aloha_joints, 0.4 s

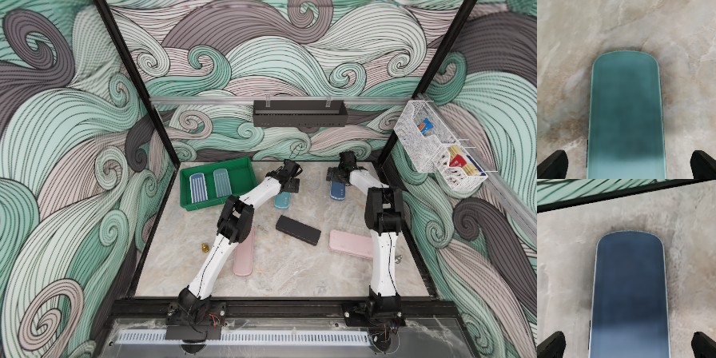R joints 2 135 106 -23 9 13, 595 -305 54, 60 -13 -79, -23 -97 -1, 93. L joints -35 148 131 -38 -16 -21, 543 -20 61, 61 -10 -79, -16 -99 0, 93. Camera -128 50 895, 65 1 -76, 1 -100 -1
[-0.618, 2.585, 2.282, -0.660, -0.271, -0.363, 0.99, 0.029, 2.365, 1.849, -0.408, 0.159, 0.224, 1.00]

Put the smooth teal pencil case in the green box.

[-0.616, 2.614, 2.271, -0.619, -0.272, -0.363, 1.00, 0.029, 2.365, 1.849, -0.408, 0.159, 0.224, 1.00]
